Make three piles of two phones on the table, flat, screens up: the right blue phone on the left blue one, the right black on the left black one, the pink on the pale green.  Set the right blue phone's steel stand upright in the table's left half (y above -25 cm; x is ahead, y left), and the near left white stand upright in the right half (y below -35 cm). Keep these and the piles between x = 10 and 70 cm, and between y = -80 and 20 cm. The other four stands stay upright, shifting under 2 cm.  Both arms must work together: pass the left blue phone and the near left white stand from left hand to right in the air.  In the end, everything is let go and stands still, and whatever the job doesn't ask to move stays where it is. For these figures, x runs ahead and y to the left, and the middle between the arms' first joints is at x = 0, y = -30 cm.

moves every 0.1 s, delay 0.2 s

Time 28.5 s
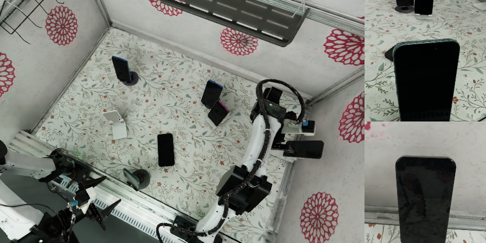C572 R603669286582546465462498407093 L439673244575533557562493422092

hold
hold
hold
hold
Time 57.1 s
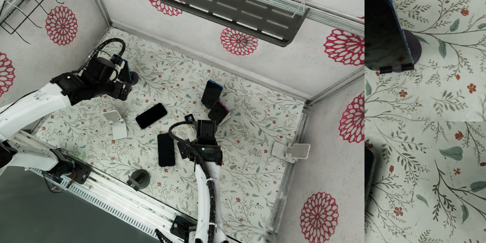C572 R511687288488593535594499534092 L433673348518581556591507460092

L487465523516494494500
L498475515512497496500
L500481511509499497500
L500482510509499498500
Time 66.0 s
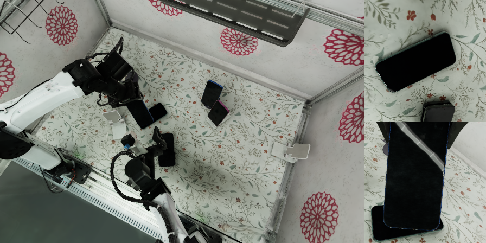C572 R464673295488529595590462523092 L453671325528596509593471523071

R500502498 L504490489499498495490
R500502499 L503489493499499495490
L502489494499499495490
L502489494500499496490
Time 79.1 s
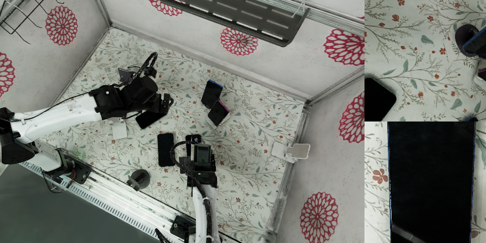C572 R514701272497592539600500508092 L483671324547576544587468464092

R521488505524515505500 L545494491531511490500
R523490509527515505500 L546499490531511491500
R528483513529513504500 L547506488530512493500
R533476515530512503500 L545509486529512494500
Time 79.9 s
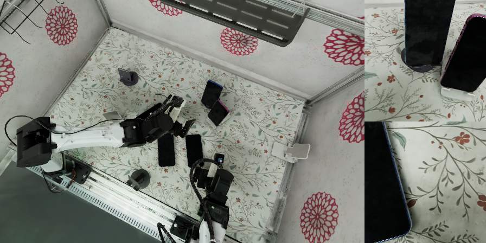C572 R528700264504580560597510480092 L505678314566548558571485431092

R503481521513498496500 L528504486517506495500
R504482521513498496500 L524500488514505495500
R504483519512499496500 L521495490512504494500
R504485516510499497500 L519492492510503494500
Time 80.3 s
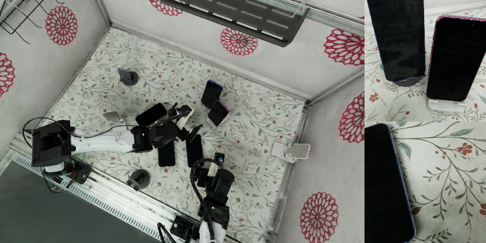C572 R527699266503578563598511482092 L512683311571538559565494424092

R504487513508499497500 L518490493509502494500
R503490510506500498500 L518489493508502494500
R502493507504500498500 L516490493507502494500
R501496504 L515492492507502494500
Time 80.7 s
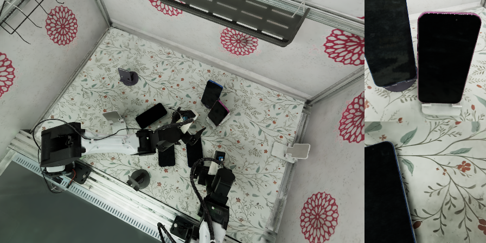C572 R528696269504573568598510483092 L516684310573534559563499422092

R501498501 L515494492507502494500
L513493493506502495500
L511491494505502495500
L509489495504501495500
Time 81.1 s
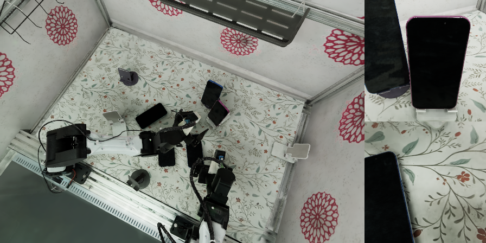C572 R528695270504572569598510484092 L518685309575531559562501421092

L508489495503501494500
L508490495503501495500
L507491495503501495500
L506493496502501496500
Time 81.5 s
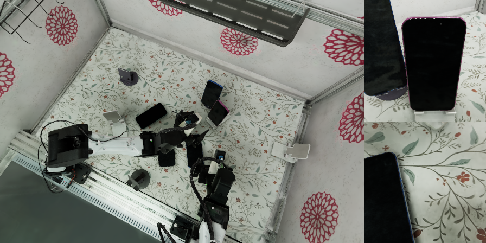C572 R528695270504572570598510484092 L519684308575530559561501421092

L504495498502500497500
L502497500
L501498501
hold
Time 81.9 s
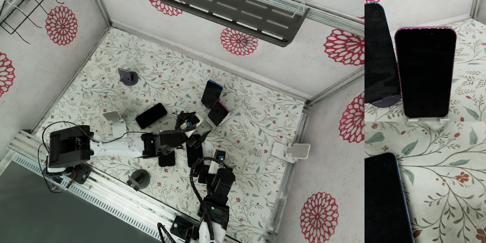C572 R528695270505572570598509484092 L520682307577526559561501420092

hold
hold
hold
hold
hold
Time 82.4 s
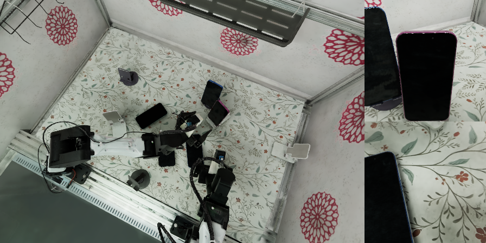C572 R528695270505572569598509483092 L521682308577525559561501421092

hold
L506502504
L512503508
L521505515500500499500
L526509519500500499500
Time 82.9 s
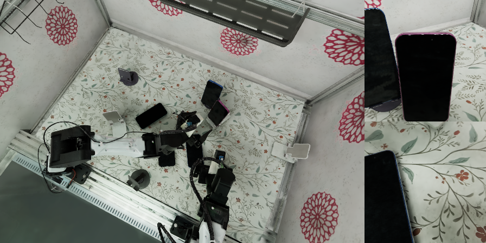C572 R528695269505572569598509483092 L523681308577524559561500421092

L527512523
L523513526500499501500
L518511523
L515510518
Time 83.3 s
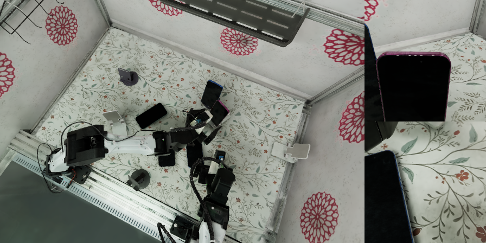C572 R528695269505572569598509483092 L533682313577520561562498422092

L510509512500502503500
L508509510499502503500
L506510510499502503500
L506510511499502503500
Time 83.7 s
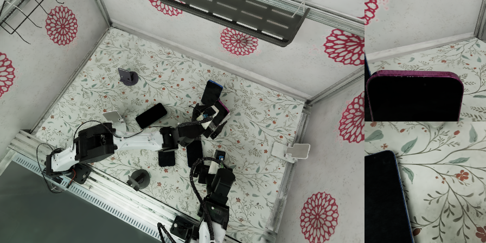C572 R528695269505572569598509483092 L537683317577519561563498422092

L505510511499501503500
L505510511499501504500
L506509510499501504500
L505509509499502504500
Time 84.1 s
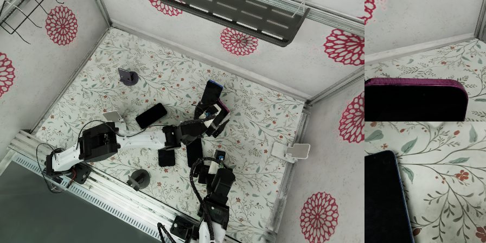C572 R528695269505572569598509483092 L540684319577519561563498422092

L502508508499502503500
L499509507499502504500
L498509506499501503500
L498508505499501503500
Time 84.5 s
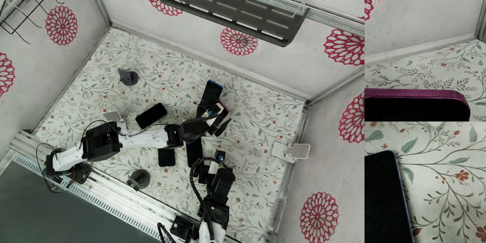C572 R528695269505572569598509483092 L541684320577519561562498422092

L499508505499501503500
L499508505499501503500
L499507505
L499504503
hold
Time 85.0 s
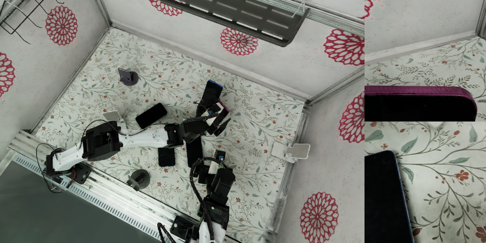C572 R528695269505572569598509483092 L541686321577521561562499422092

hold
L501498498
L500498499
L500498499
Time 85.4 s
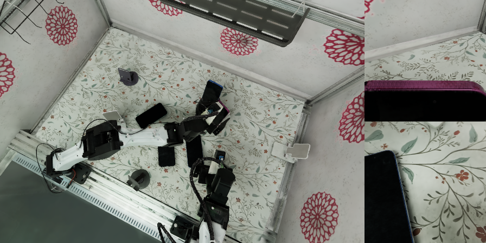C572 R528695269505572569598509483092 L541687321577522560562500421092

L500498499
L500498499
L500498499
L500498499
L500498499
L500498499
L500498499
L500498500
L500498499
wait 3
L500498500500500499463
L500498500500500499463
L500498500500500499481
L500498500500500499485
L500499500500500499485
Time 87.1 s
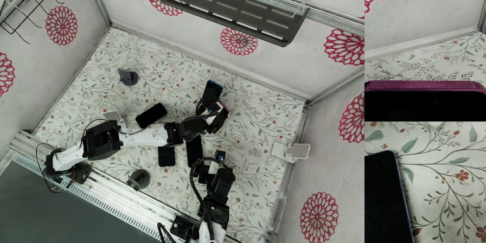C572 R528695269505572569598509483092 L541687321577522560562500421071

L500499500500500499485
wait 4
L500493500
L499487500501500498490
L499477499501500496490
L498467499502500494490
L497452499502500494490
L496437499502500493490
L488431499497500500490
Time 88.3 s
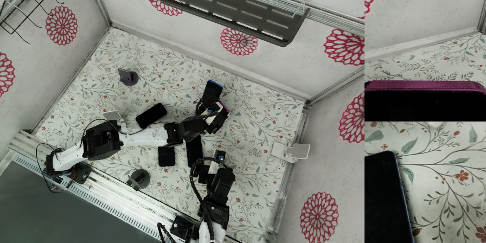C572 R528695269505572569598509483092 L541687321577522560562499421072

L480429500492501507490
L469441500488501513490
L461457504485501516490
L454477508484500519490
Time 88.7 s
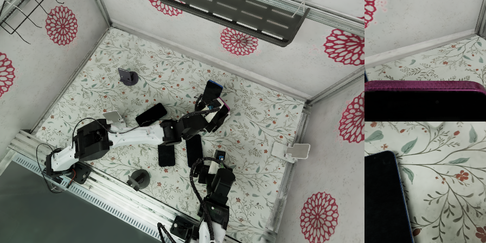C572 R528695269505572569598509483092 L538676320576527559561500421072

L449492509483500522490
L447501507483500522490
L446501503483501522490
L458494500487501515490
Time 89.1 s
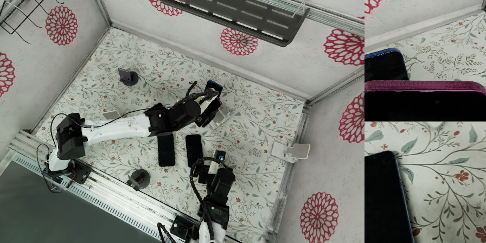C572 R528695269505572569598509483092 L524673323568552552560501420072

L457492499488501514490
L456492500488501514490
L460489500490500512490
L457491502489500513490
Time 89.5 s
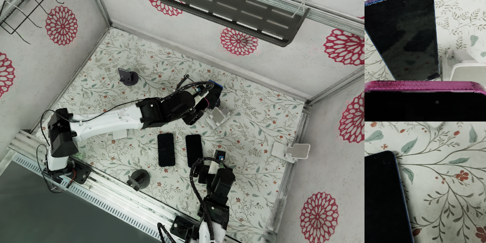C572 R528695269505572569598509483092 L513678323558570542559501419072

L454492502489500514490
L459489501490501512490
L456490500490501513490
L454492500489501515490
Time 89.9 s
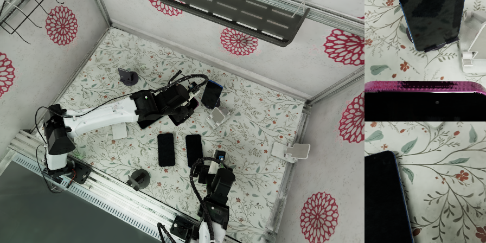C572 R528695269505572569598509483092 L502683325546582534560500420072

L459491499491502513490
L456495499490502515490
L452501498488502517490
L457501497489502515490
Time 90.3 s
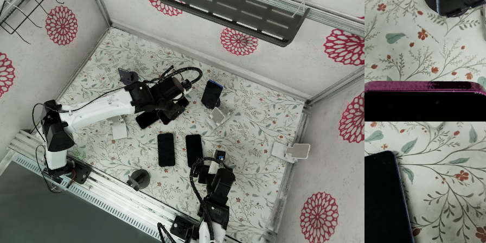C572 R528695269505572569598509483092 L492685327535590527559501420072

L455508497488502517490
L453517495486502520490
L458517494487502519490
L460525494486502520490
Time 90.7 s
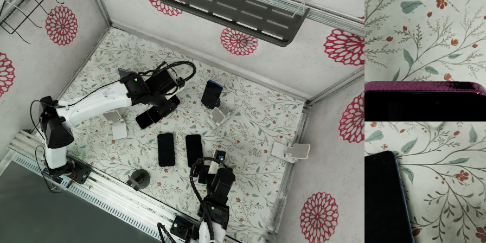C572 R528695269505572569598509483092 L483686328527594520559500419072

L462529492486502520490
L464529491486502519490
L466524491487502517490
L472519491489501515490
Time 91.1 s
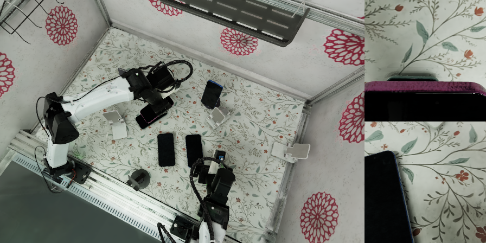C572 R528695269505572569598509483092 L475693329513599511557501418072

L477515491491501512490
L480513491492501511490
L480513490492500510490
L480514490492500510490
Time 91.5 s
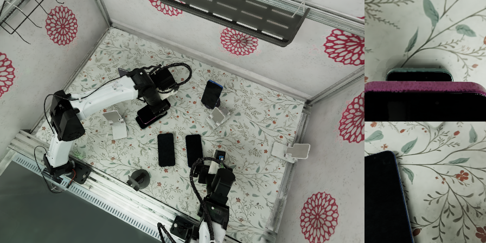C572 R528695269505572569598509483092 L472698329507600506556501417072

L480514491492500510490
L479515491492500511490
L480514491492500511490
L480511491493499510490
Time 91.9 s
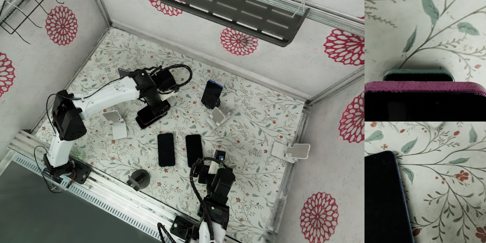C572 R528695269505572569598509483092 L472700329506600505556501417072

L481507491493499509490
L481503492494499508490
L481503492494499508490
L481503492494499508490
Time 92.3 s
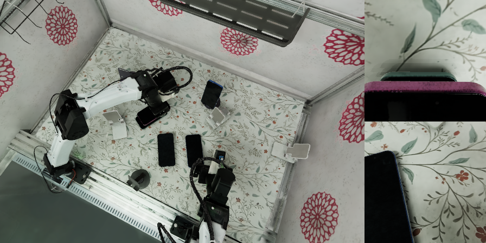C572 R528695269505572569598509483092 L472702329504600504556501417072

L481503492494499508490
L482503491494499508490
L485503491494500507490
L489502492495500506490
L492501494497500504490
L494499496498500502490
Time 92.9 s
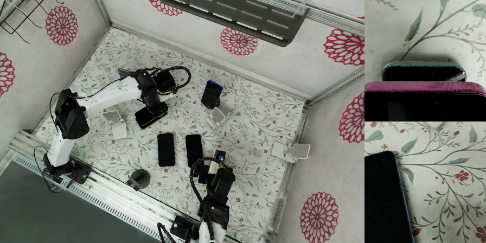C572 R528695269505572569598509483092 L468703328499600500556501417072

L497499498
L498499499
hold
hold
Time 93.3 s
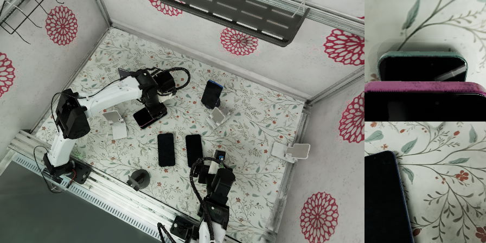C572 R528695269505572569598509483092 L467703327497600499556500417072

L500505499501501500490
L499510498501502500490
L498514498
L500514499501503500490
L503509501502503498490
L504508501502502498490
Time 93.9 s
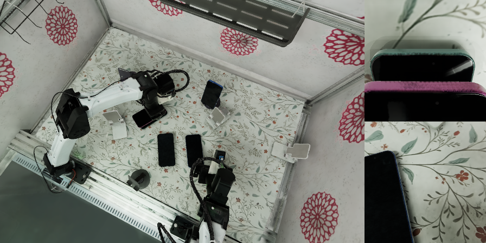C572 R528695269505572569598509483092 L466706326495600497556500417072

L503510500
L503509501
L503510501
L502511500
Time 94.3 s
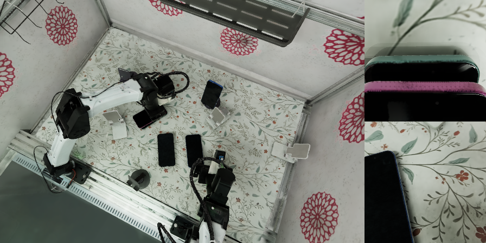C572 R528695269505572569598509483092 L466709326496600498554500416072

L501509500
L501507500
L502505500
L501505500
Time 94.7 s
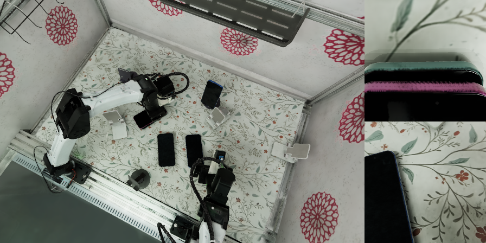C572 R528695269505572569598509483092 L466710327497600498554500416072

L501505500
L501505499
L500505499
L500504499
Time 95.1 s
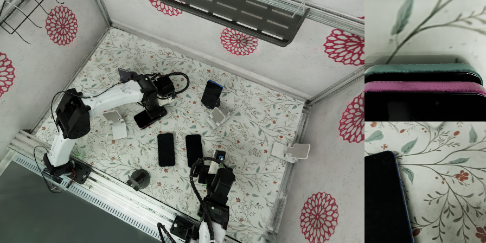C572 R528695269505572569598509483092 L466710327498600499554500416072

L500503499
L499503499
L499503499
L499503499
L499503500
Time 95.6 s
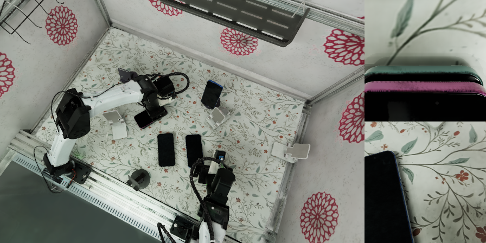C572 R528695269505572569598509483092 L467711327498600499554500416072

R499498505 L499502500500500501522
R498496509501501500500 L500500500500500500522
R498493517502503499500 L500500500500500500516
R498492522502505498500
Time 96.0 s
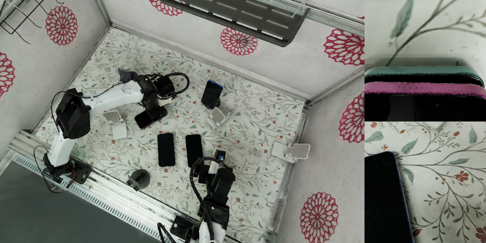C572 R528695270505572569598509484092 L466711327498600499554500416084

R499488528504507497500 L501489501
R500485533505509496500 L501478501
R501483535506511496500 L501467501
R502483536507513495500 L503456502
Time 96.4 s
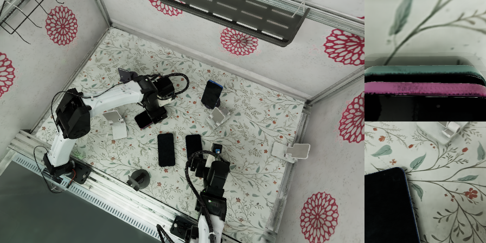C572 R526692276506571570598507484092 L466711326497600498554500416092

R504482535508514495500 L497448501504501497500
R504483534508514495500 L487445499506502495500
R506487525507512496500 L485453498506502496500
R506488522506511496500 L479452497508503495500
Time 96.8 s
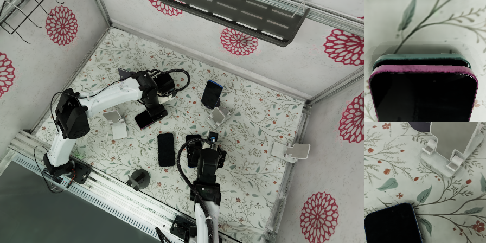C572 R524687289516567573597503476092 L466703326498600499554500416092

R506489521506511496500 L474455500510503494500
R504488523506511496500 L466459499511504494500
R503487525506511496500 L465458501513504491500
R503487524506511496500 L468458503515504489500
